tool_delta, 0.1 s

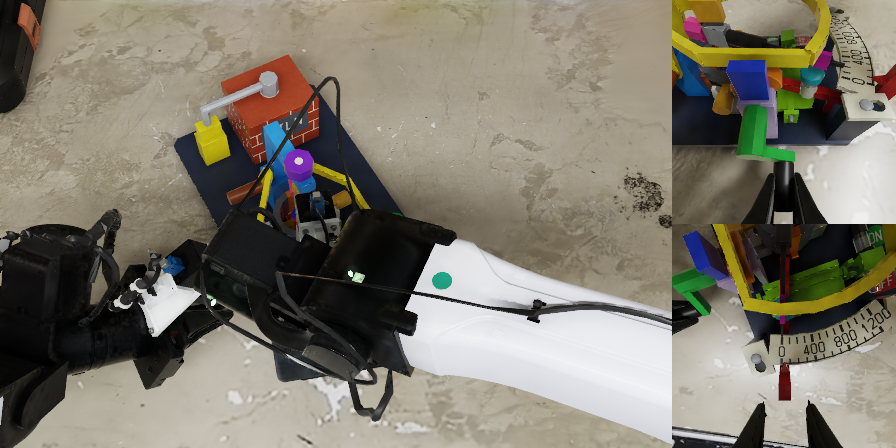R 7 586 189, -5 97 25, 98 0 19, 31. L -108 649 234, 72 58 39, 48 0 -88, 13. Camera 709, 2 89 46, 100 -2 0

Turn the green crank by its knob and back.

R500500500500500500501 L506504495501499498496
